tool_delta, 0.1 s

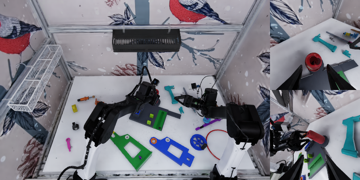R 256 755 571, -85 23 48, 45 78 43, 54. L 117 761 614, 50 54 68, 79 4 -61, 60. Camera 876, 0 76 65, 100 0 0

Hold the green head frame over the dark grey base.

R486467543494485504495 L507471434503494496501
